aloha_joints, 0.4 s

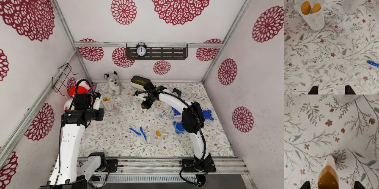R joints 36 126 110 -54 -12 -23, 394 31 122, 20 38 -90, 89 -46 0, 47. L joints 3 57 67 -66 7 9, 240 302 261, 57 -8 -82, -14 -99 0, 31. Camera -130 53 879, 64 0 -77, 0 -100 0
[0.054, 0.993, 1.171, -1.157, 0.119, 0.166, 0.34, 0.621, 2.195, 1.921, -0.935, -0.204, -0.398, 0.51]

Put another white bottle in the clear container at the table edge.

[0.054, 0.993, 1.171, -1.157, 0.119, 0.166, 0.33, 0.633, 2.195, 1.901, -0.917, -0.188, -0.386, 0.52]
